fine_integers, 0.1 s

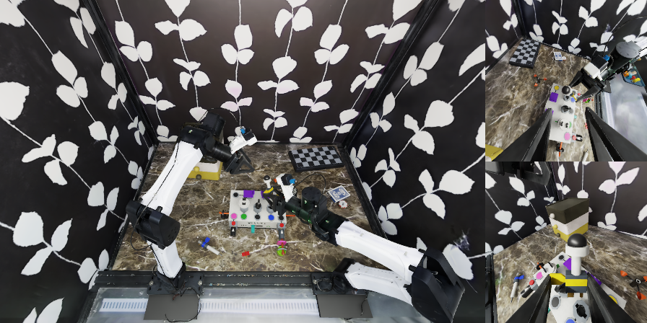R 275 -45 220, 64 71 -28, 70 -70 -17, 48. L 315 39 337, 0 -82 -57, -95 -18 25, 50. Camera -118 68 886, 63 -1 -77, 0 -100 1
27476,-4509,22047,-20148,-6905,-14020,4822,31539,3854,33689,18410,-13317,6980,5025

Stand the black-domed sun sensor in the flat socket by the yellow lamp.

28294,-2669,25052,-18105,-7503,-15108,4332,31510,3820,33689,18412,-13314,6981,5116
